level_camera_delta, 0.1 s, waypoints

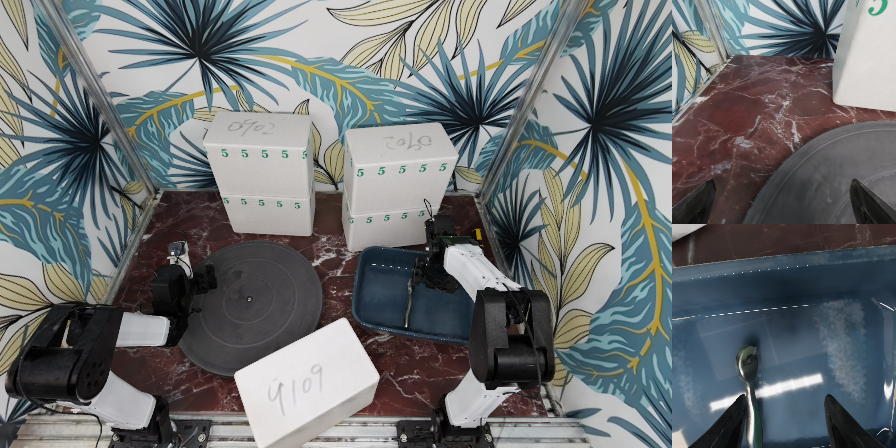R 263 801 456, 10 97 24, 96 -3 -27, 59. L -375 790 496, -17 39 90, 98 4 17, 94. Camera 877, 1 78 63, 100 -2 0

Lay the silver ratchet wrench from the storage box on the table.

R465489484513500500501 L500500500
